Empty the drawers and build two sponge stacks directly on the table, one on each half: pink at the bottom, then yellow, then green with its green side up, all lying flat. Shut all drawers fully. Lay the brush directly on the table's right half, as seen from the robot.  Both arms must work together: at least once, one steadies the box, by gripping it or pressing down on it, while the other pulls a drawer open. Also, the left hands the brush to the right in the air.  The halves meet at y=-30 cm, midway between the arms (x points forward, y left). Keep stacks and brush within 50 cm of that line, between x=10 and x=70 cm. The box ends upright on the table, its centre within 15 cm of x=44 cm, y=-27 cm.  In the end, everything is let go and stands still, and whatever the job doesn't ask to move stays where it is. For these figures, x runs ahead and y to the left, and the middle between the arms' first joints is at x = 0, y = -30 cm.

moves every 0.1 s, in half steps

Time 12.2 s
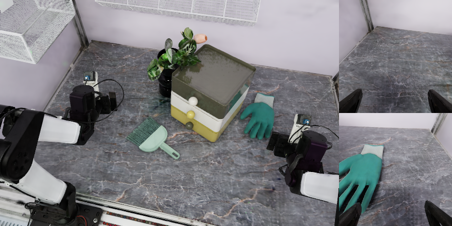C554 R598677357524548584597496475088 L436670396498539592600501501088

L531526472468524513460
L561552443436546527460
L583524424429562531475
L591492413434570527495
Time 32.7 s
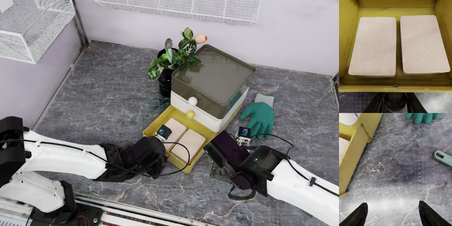C554 R544669322514589543596498473070 L493684341543572554578501437029

L490502490495498505490
L492502494
L495502497
hold
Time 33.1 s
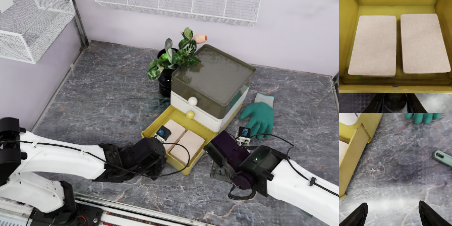C554 R544669322514589543596498473070 L493684340542574553578501437029

hold
hold
hold
L498500500500500500540
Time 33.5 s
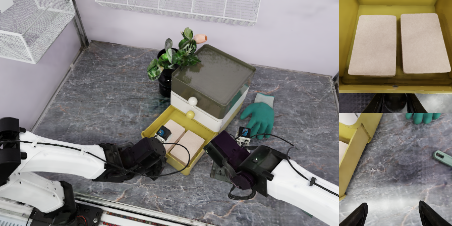C554 R544669322514589543596498473070 L492684340541574553578501438032

L498500500500500500540
L469490480489500517540
L446474463482502531514
L488416484484506518509
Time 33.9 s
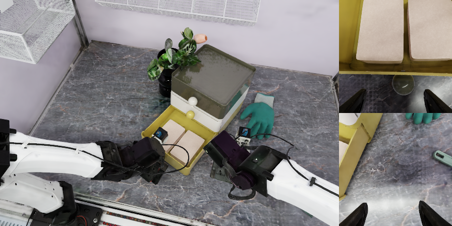C554 R544669322514589543596498473070 L487683337532581548578506438078

L537372510486512501500
L560400554489510496500
L558448585490508500500
L540508595492506508500
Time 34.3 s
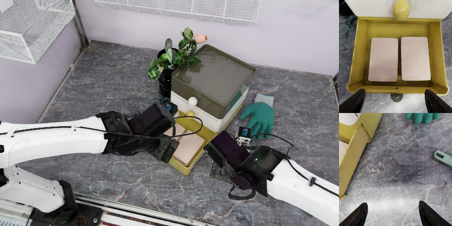C554 R544669322514589543596498473070 L495667346533583544579500439079

L535526590493508506500
L535518572499510496500
L539510561506510488500
L537514547509510486500
